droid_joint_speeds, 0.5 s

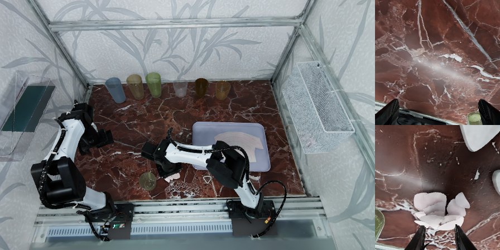R joints 65 119 88 -60 0 44, 164 43 39, -1 -2 -100, 36 -93 1, 36. L joints 11 87 69 -71 0 -15, 256 352 125, -1 0 -100, 43 -90 0, 94. Camera -132 -36 963, 51 0 -86, -2 -100 -1

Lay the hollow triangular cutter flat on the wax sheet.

[-0.05, -0.33, -0.33, 0.00, 0.00, -0.17, 0.45, 0.00, 0.00, 0.00, 0.00, 0.00, 0.00, 0.00]
